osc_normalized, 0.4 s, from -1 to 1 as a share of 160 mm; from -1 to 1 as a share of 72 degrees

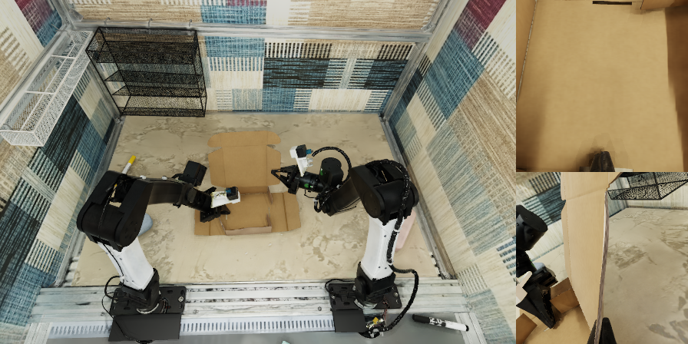R 365 -62 114, 39 92 -10, 83 -39 -41, 1. L 271 101 16, 6 -65 -76, -100 -7 -1, 0. Camera -163 27 882, 57 -3 -82, -2 -100 3

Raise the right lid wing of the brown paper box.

[0.003, -0.001, -0.002, 0.005, 0.001, 0.002, 1.00, 0.000, 0.000, 0.000, 0.000, 0.000, 0.000, 1.00]
